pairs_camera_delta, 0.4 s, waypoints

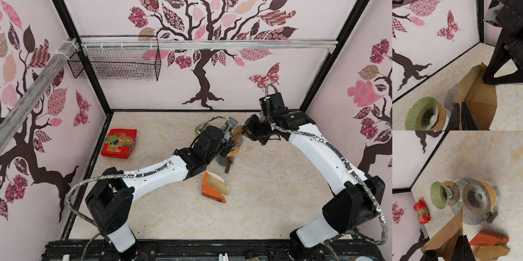R 192 9 815, -39 14 91, 71 68 20, 1. L 121 12 801, 53 -40 75, 76 61 -22, 1. Camera 885, 0 -65 -76

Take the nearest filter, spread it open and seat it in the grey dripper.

R: position x=+0 y=+1 z=+1 rotation rx=+2.2 ry=-0.8 rz=-2.1 grip=-1 | L: position x=-3 y=+5 z=+6 rotation rx=-4.1 ry=-0.1 rz=-2.3 grip=-1
